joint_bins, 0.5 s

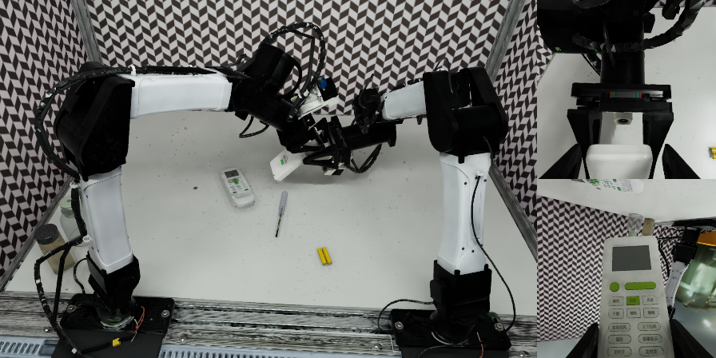R joints 14 115 79 -39 -80 91, 334 -41 163, -22 96 -18, -94 -26 -22, 55. L joints -43 98 80 -24 15 29, 325 -58 212, 34 -69 -64, -94 -27 -21, 66. Camera -393 4 707, 75 4 -66, 5 -100 0

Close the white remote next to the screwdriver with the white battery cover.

128 128 128 128 128 128 35 128 129 130 126 127 128 184
